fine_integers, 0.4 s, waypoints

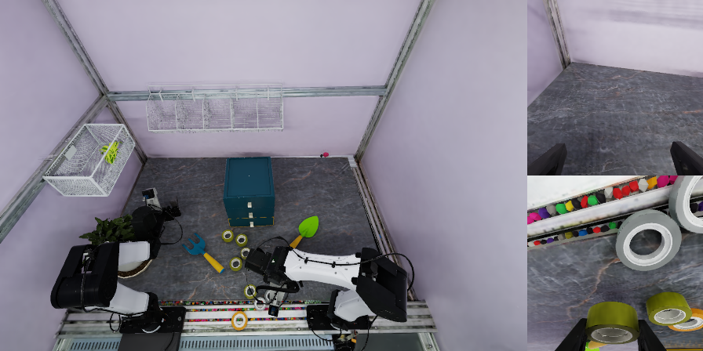R 119 -122 51, 18 -9 -98, 26 96 -4, 45. L 398 338 129, 96 10 -27, 12 -99 7, 92. Camera -115 -65 899, 64 0 -77, -1 -100 -1
11897,-12166,5091,3842,29198,-1019,4524,39787,33845,12866,-24838,-2258,-18846,9220

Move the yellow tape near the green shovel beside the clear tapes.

11914,-11789,3678,4317,28926,-552,0,39790,33846,12874,-24836,-2257,-18849,9220
